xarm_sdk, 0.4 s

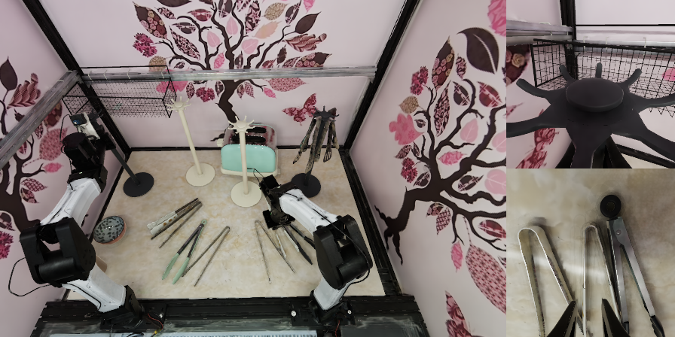R 283 -180 70, 9 -1 -100, 28 -96 3, 25. L 530 454 351, 96 29 -1, 29 -96 1, 19. Camera -108 -95 883, 64 0 -77, -2 -100 -2
right.set_servo_cartesian([282.6, -179.9, 70.5, 178.0, -4.9, 16.2])
right.set_gripper_position(232)
left.set_servo_cartesian([529.9, 453.5, 350.9, 129.1, -89.2, 67.9])
left.set_gripper_position(174)

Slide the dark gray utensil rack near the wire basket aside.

right.set_servo_cartesian([260.6, -182.5, 57.7, 179.6, 0.1, 15.9])
right.set_gripper_position(241)
left.set_servo_cartesian([528.5, 456.3, 350.9, 203.2, -89.3, -5.4])
left.set_gripper_position(0)
